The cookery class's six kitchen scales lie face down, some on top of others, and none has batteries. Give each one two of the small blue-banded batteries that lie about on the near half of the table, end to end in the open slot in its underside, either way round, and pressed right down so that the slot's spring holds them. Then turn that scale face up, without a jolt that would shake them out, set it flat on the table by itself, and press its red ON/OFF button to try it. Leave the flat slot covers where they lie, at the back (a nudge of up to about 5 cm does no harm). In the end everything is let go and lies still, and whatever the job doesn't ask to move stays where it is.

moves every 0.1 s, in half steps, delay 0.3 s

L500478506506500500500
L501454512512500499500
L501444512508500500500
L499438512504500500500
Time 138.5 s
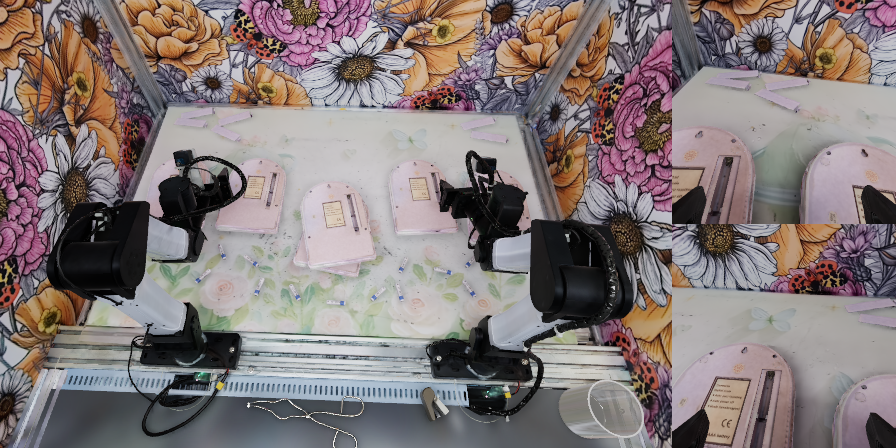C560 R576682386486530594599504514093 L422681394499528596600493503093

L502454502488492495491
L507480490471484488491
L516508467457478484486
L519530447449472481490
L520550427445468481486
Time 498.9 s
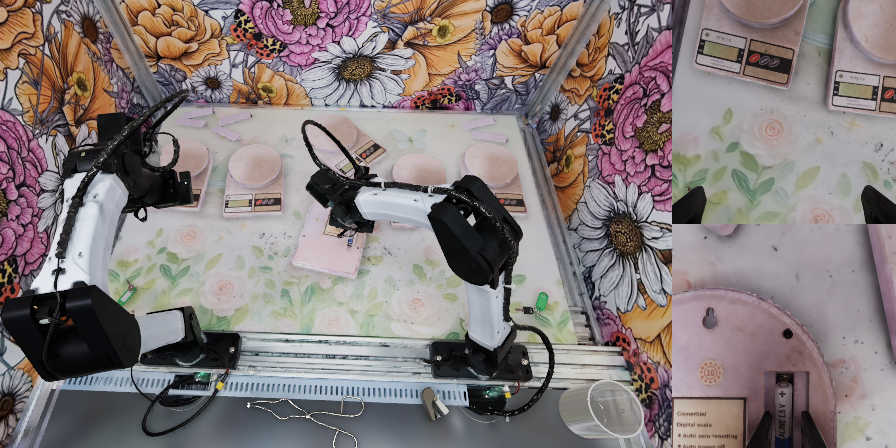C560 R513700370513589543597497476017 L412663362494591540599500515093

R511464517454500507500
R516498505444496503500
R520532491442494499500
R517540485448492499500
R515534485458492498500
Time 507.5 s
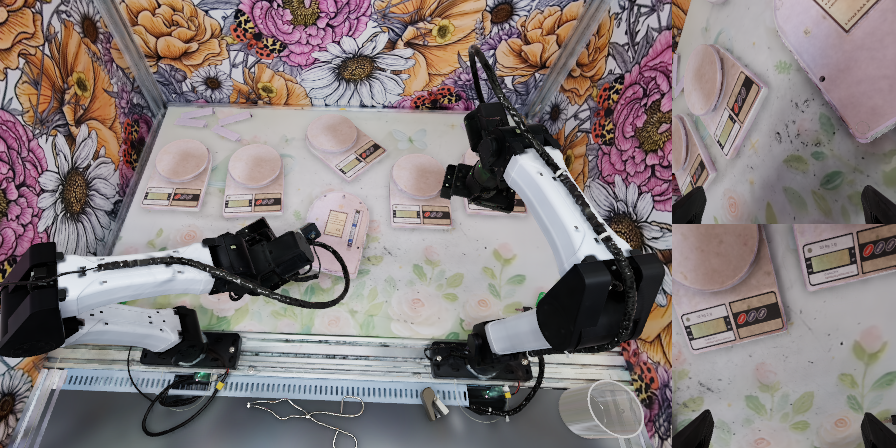C560 R572664359510596526596498471089 L468680343500570571548562438093

R545480481514488501500 L532510496515516515500
R547486483514488503500 L538510496517518515500
R565488478516490503500 L546516491517522519500
R545486487516490501500 L534510496515518515500
R512510501514486501500 L544512494515522517500
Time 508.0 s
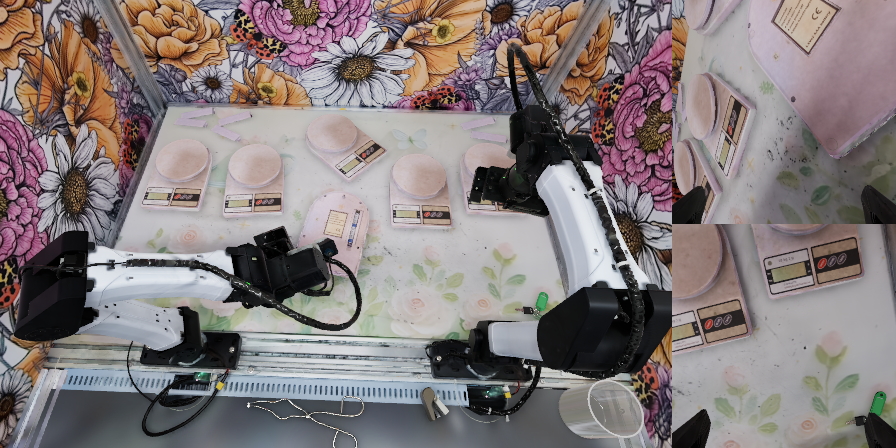C560 R587661354512594530595497470092 L477684340504567574533569436093

R485534511512484503500 L556514491517526519500
R483536511510488505500 L550514491515524517500
R485514513512490503500 L552510493517526517500
R489492519516492503500 L550500497519528515500
R489488517516494503500 L544500498517524515500
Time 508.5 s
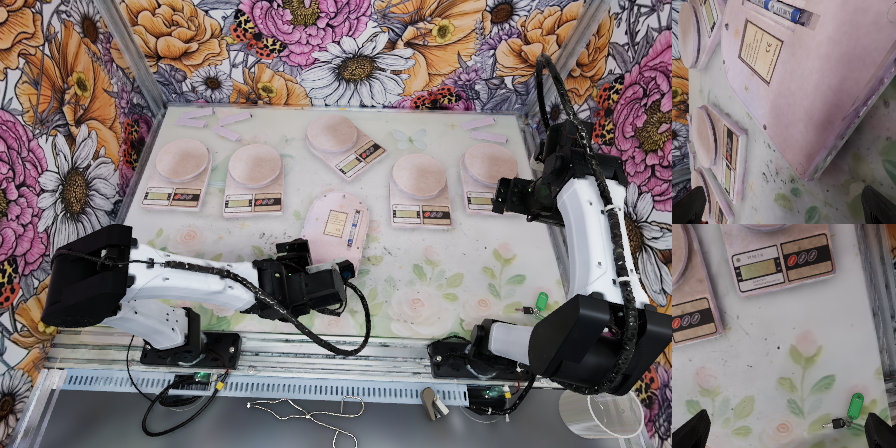C560 R595666350512595530596497471092 L485690337508565576512575435093

R489490511514494503500 L534502500517530517500
R486492509512496503500 L528504502519534521500
R486492507512496503500 L519508509521526517500
R488494507510496503500 L513510513519516511500
R492496506506498504500 L511508517518508505500
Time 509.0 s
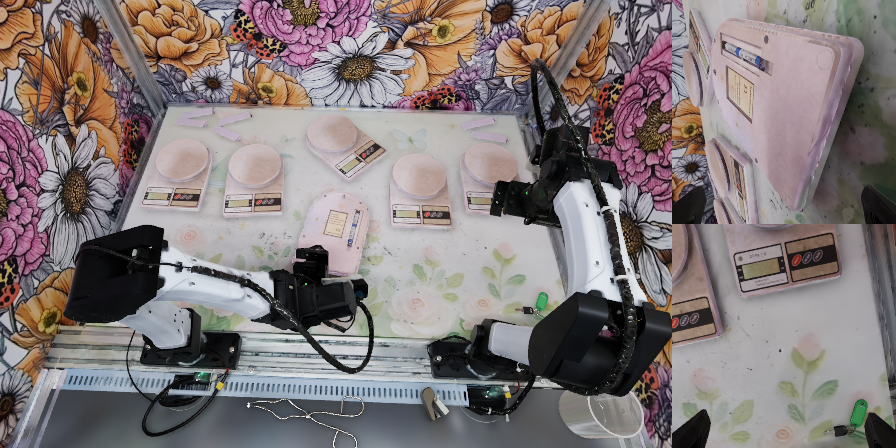C560 R595665352512594533596497473092 L492692335515561577495579438093

R494500506 L507506520516502501500
R496502502 L505506520516500499500
R498502500 L503504522516498497500
L499504522514498497500
L497500518512496499500
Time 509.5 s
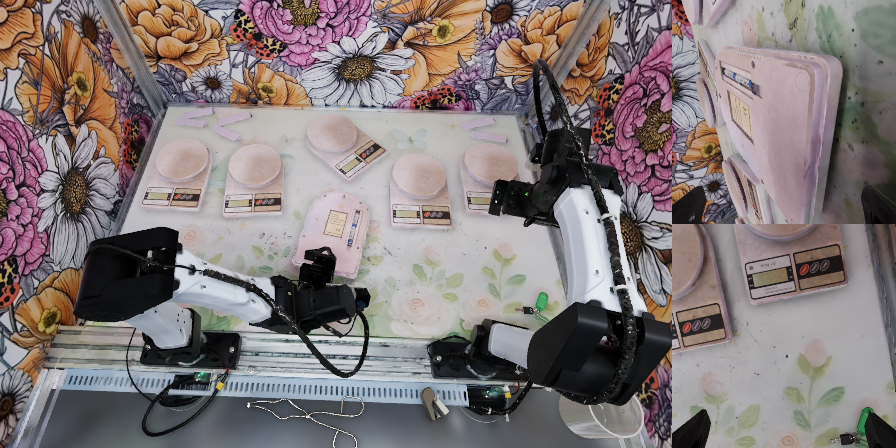C560 R594664353510592538597500474092 L495695336521557580485582445093

L497496514510496499500
L497496510508496500500
L494498508506496502500
L492500508506496502500
L492500508506496502500
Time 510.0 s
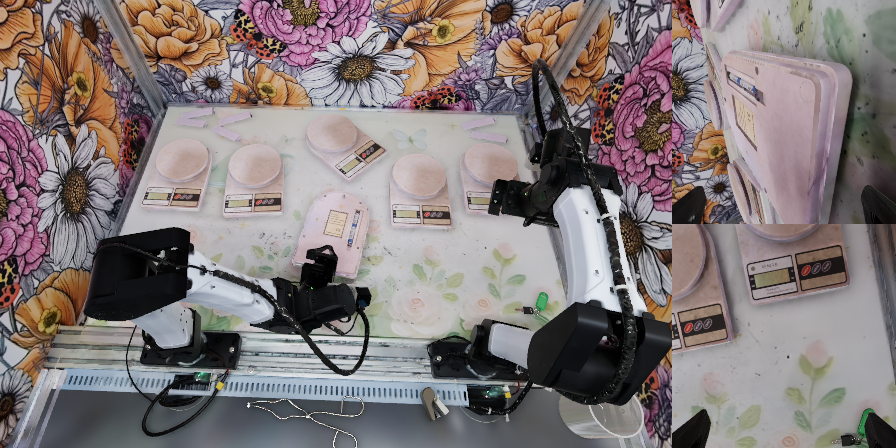C560 R593664353510592538597500474092 L496695338523553582486585449093

L492500506504496502500
L492500504
L494502502
L496502500
hold
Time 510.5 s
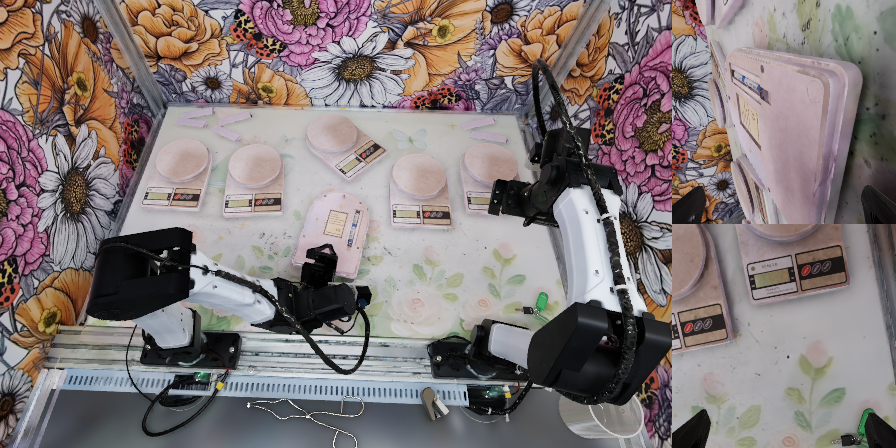C560 R593664353510592538597500474092 L496695339522551583486586451093

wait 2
L504502506502500498500
L507502514506500496500
L509502518508500496500
L511498517510502493500
L513496517512502493500
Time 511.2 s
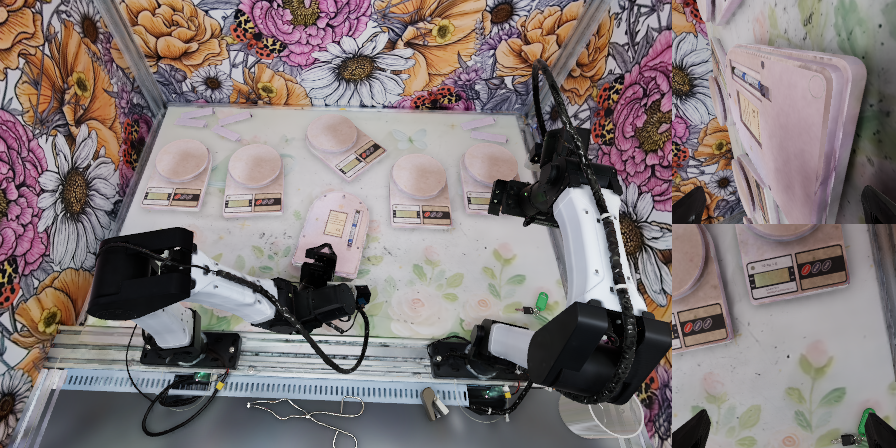C560 R593665353510592538597500474092 L495695339521551584486586451093

L515494517512502493500
L515494519512502493500
L515492519512502493500
L513492519512502493500
L513492517512502495500
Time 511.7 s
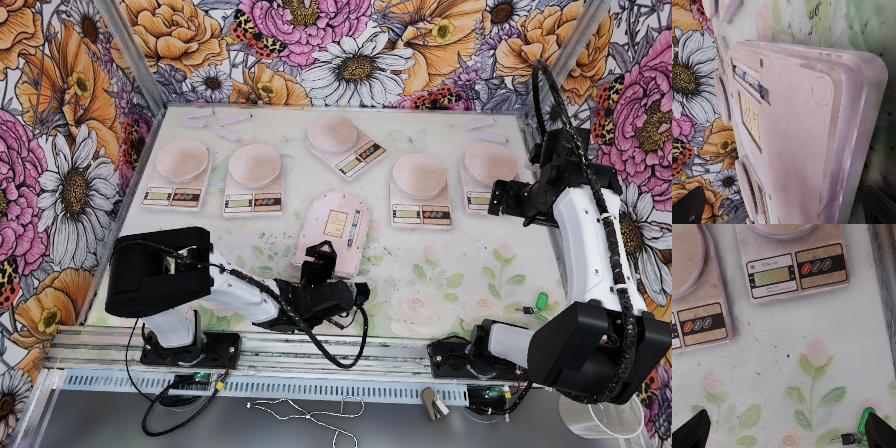C560 R593665353510592538597500474092 L495697343521546586487589456093

L513492513510502495500
L511494511508502496500
L508496508506502498500
L506496506
L506496502
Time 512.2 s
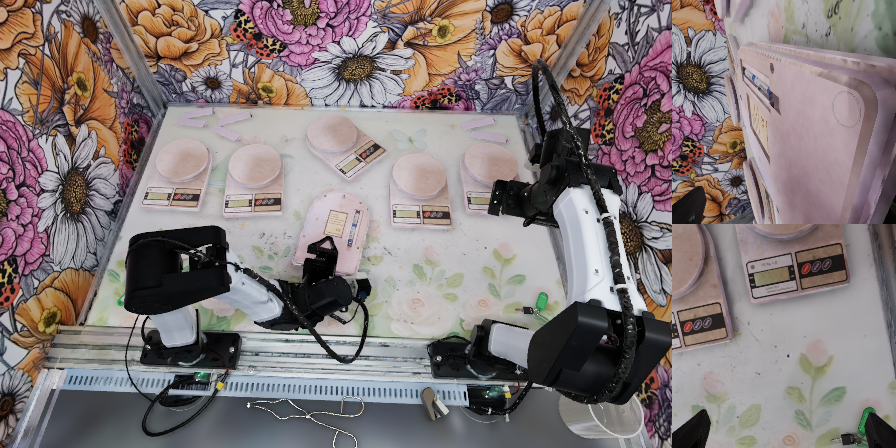C560 R593665353510592538597500474092 L496698346521540589488591461093

L504496502
L504496500
L504496500
L504498500
hold
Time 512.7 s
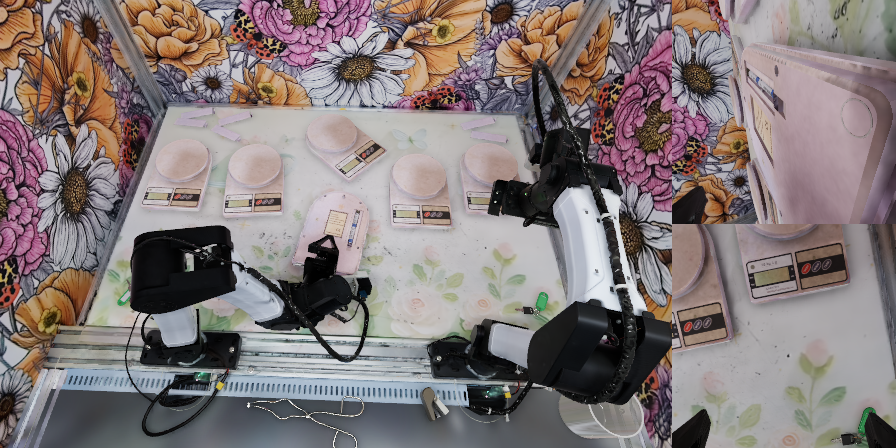C560 R593665353510592538597500474092 L497697347522539590488592463093

hold
hold
hold
hold
L500500498500502500460
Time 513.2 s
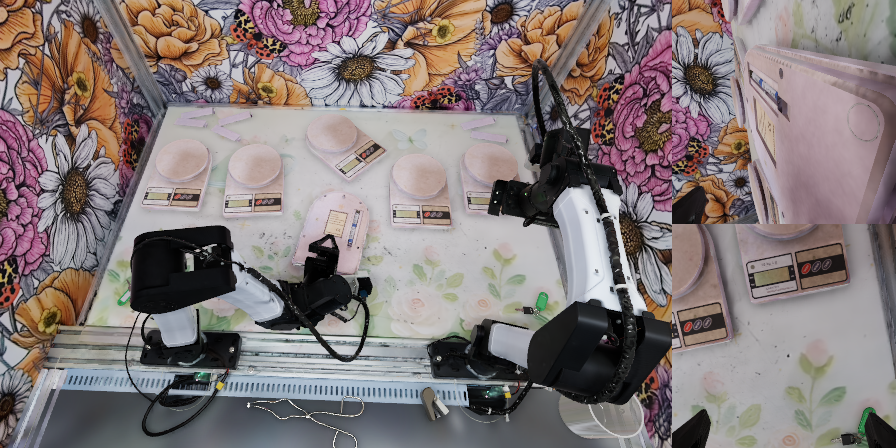C560 R593665353510592538597500474092 L497697347522538590489592463093

L500498498500502500460
L502494496500500498460
L506488496500500496460
L506482494500500496460
L504476496500500496472
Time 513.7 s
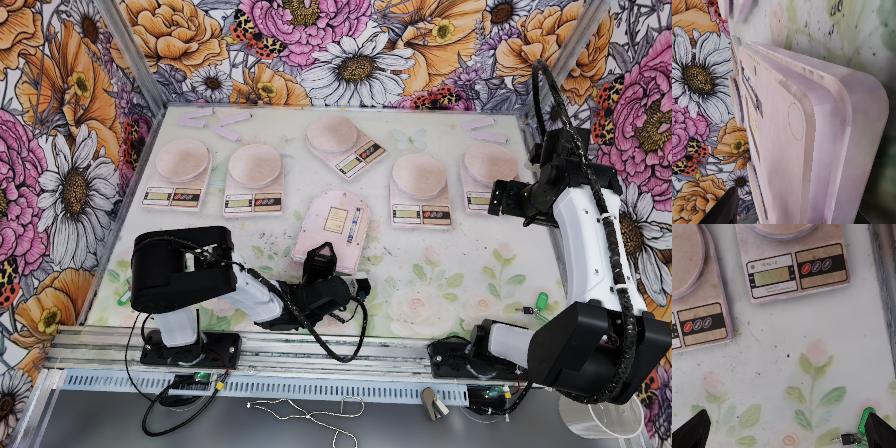C560 R593665353510592538597500474092 L496698346522539590487592463049

L504470496496502500474
L502464498494504504476
L504448502492506506477
L504440506490506509479
L507426510491508511480
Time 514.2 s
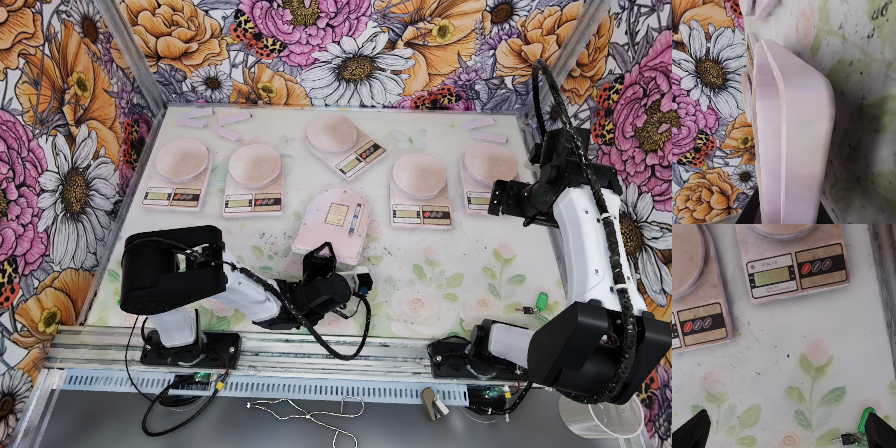C560 R593665353510592538597500474092 L497692347521534592493594467023

L511402515494506506480
L511386515498504500480
L511376515
L501392510512510491490
L492410504519520487490
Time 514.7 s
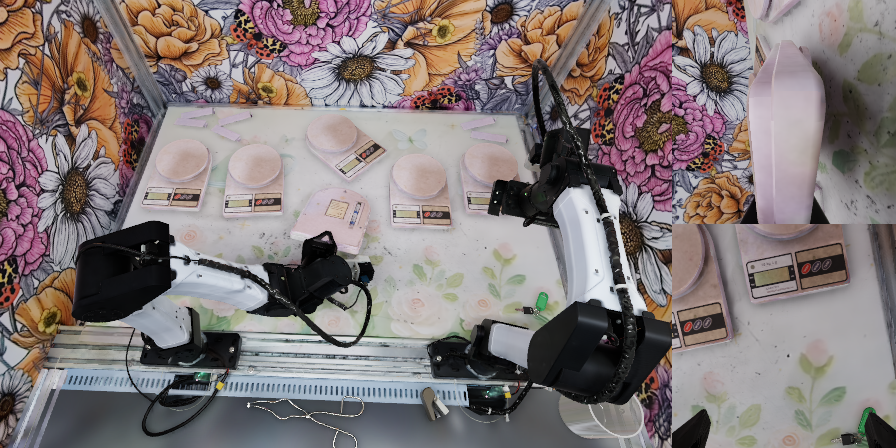C560 R593665353510592538597500474092 L497681349522540589487592462020

L464446494523528485490
L449466487527532480490
L465462490525526477490
L488448495522518473490
L506434500518512467490
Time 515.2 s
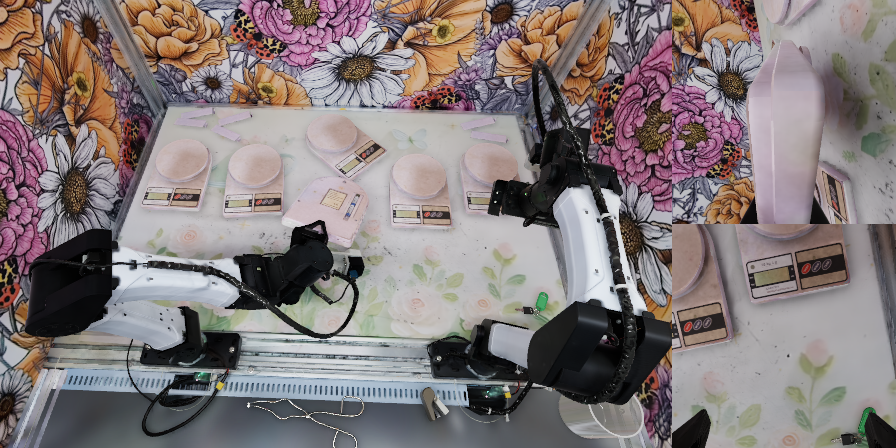C560 R593665353510592538597500474092 L491673349529538588479592467020

L514430501505498442490
L514432505491486418490
L518434507474474387490
L518438505460466362490
L516440505451458343490
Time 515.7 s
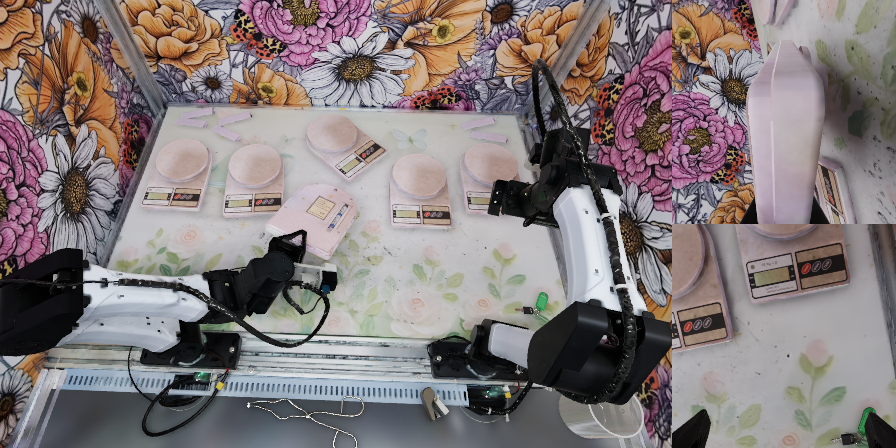C560 R593665353510592538597500474092 L484677346537534586483594470020

L516440505444454331490
L516440507440452323490
L516438507440450319490
L516438507438450319490
L516438505438448319490
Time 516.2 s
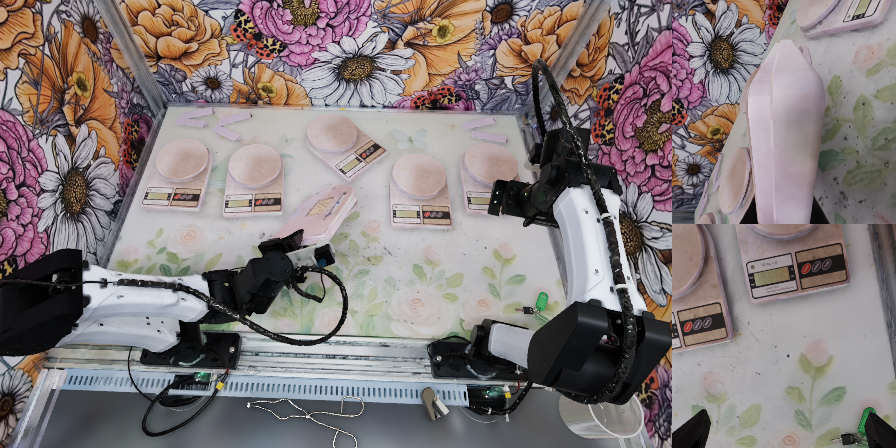C560 R593665353510592538597500474092 L483676347538534586547573450020

L516440505438448317490
L516440507438448319490
L516440507440450323490
L516440507442452327490
L516440507447456339490
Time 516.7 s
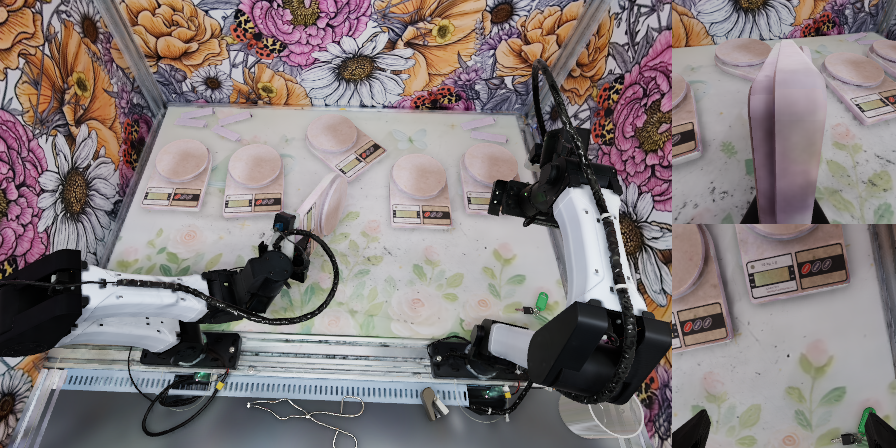C560 R593665353510592538597500474092 L483676347539534586592485464020

L514442505454460350490
L514444505461466372490
L512444505468470388490
L512460505481480417490
L512474505493488440490
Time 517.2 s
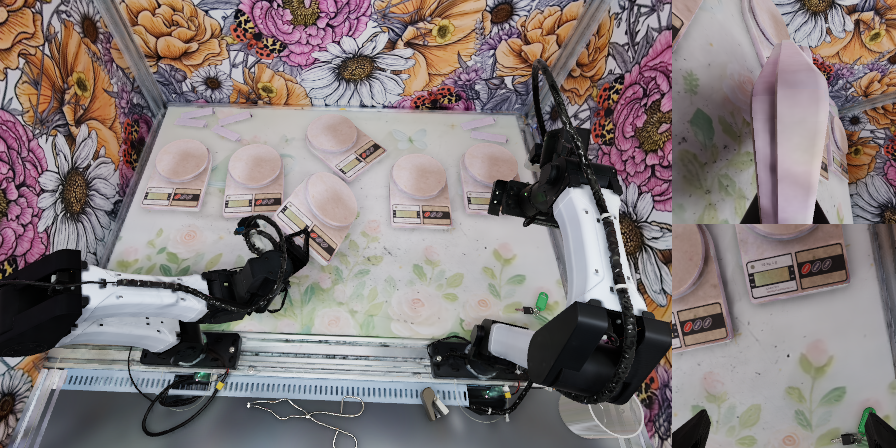C560 R593665353510592538597500474092 L483677347540533585547413512020

L512490505500494458490
L514498507504496468490
L518494507508498469490
L523486509510498467490
L525466511510498465490
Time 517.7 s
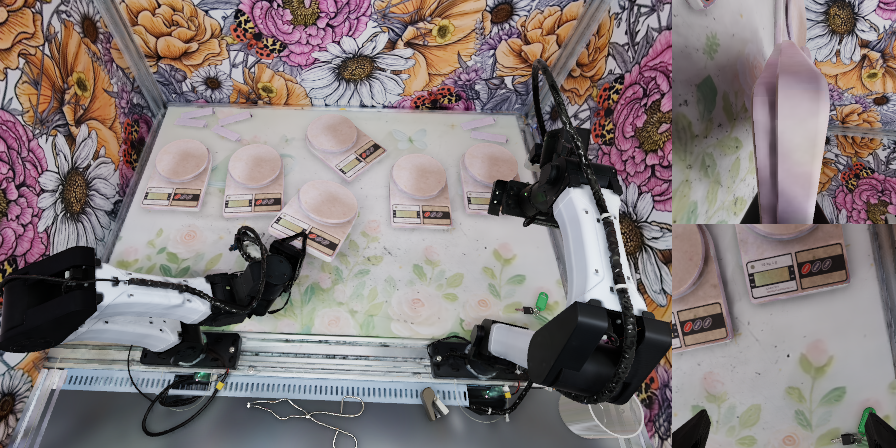C560 R593665353510592538597500474092 L482682346539534585526407526020

L527460511512498465490
L525464509510498467490
L520474507510498471490
L518470507511498473490
L516470507509500475490
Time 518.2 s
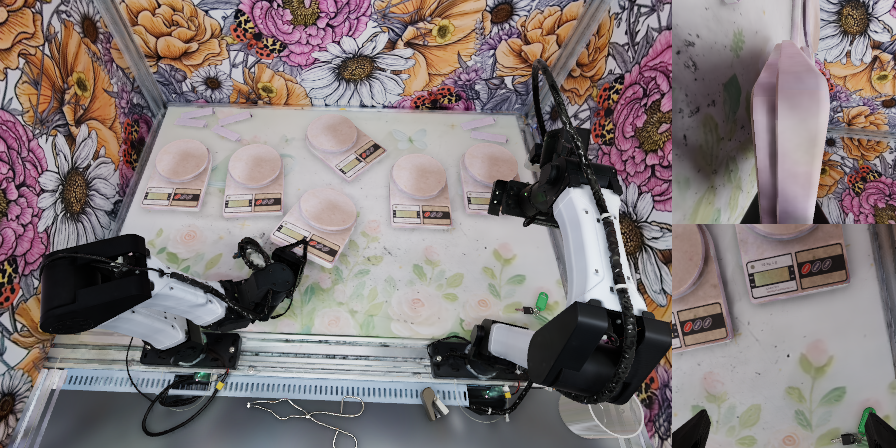C560 R593665353510592538597500474092 L482690346539534585524406526020

L514472505509500477490
L514476505507500480490
L514480505507500482490
L514482503505500484490
L512480503505500484490
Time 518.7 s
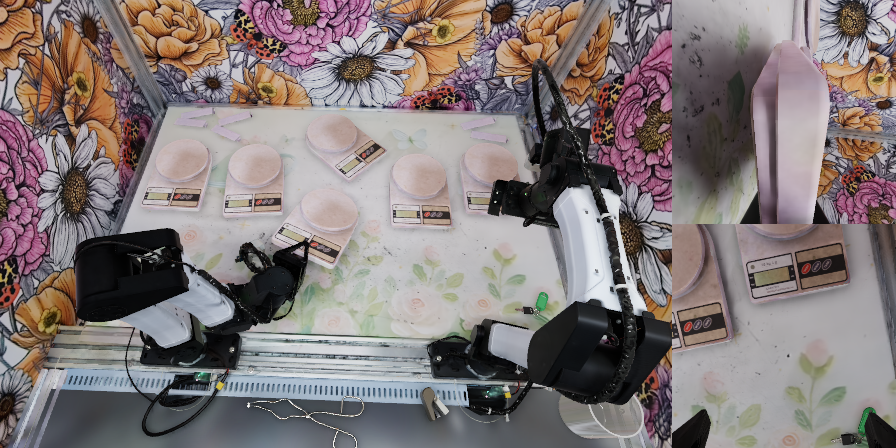C560 R593665353510592538597500474092 L483692347540531586519405525020

L510478501505500486490
L510476501505500488490
L510476501505500488490
L510476503503500488490
L510476503503500488490
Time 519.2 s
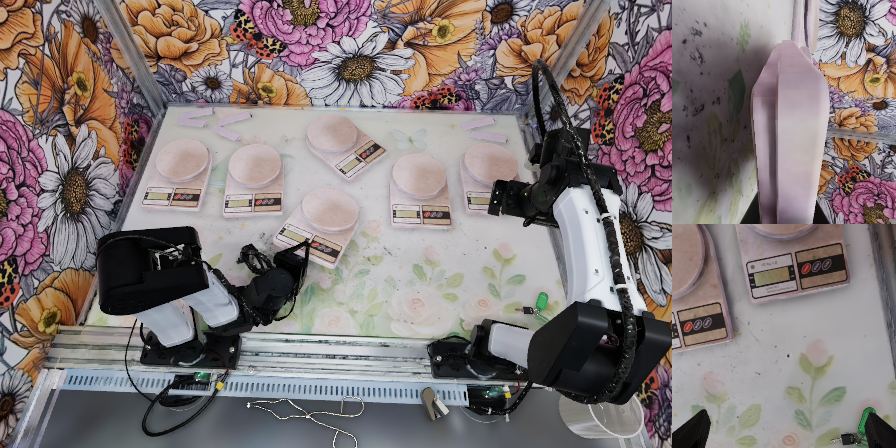C560 R593665353510592538597500474092 L483693347541529586517404524020

L510476503503500488490
L510476501503500488490
L512480503505500486490
L514484505507500482490
L510498503505500486490
L506512502504500494490
L502512502
L500510502
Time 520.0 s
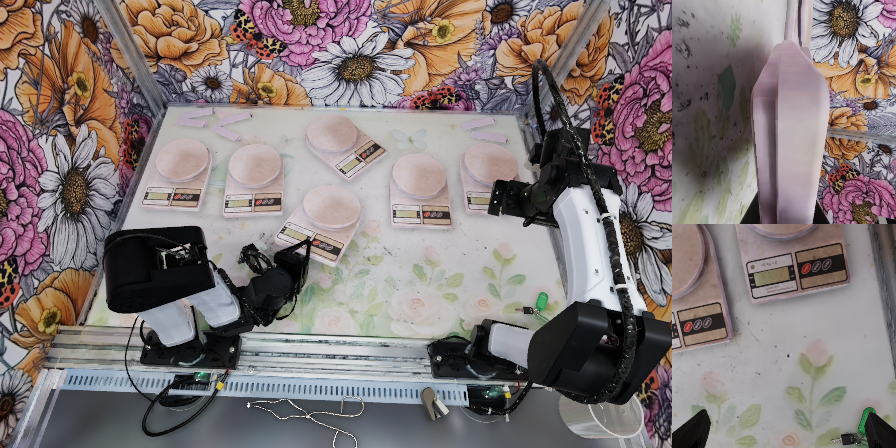C560 R593665353510592538597500474092 L484692348542526587512403523020

L498510500502500498490
L500508498
L498510500500500502490
L496512500498500504490
L494516502496500508490
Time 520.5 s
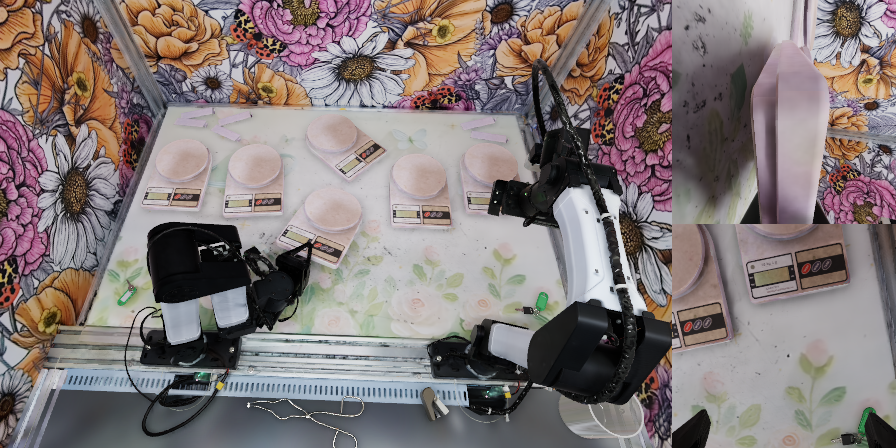C560 R593665353510592538597500474092 L485695348542525587511403522020

L496522502493500510490
L498526502491502513514
L498530504487502515507
L498534506485502517517
L498538508483502521508
L498540508481504521522
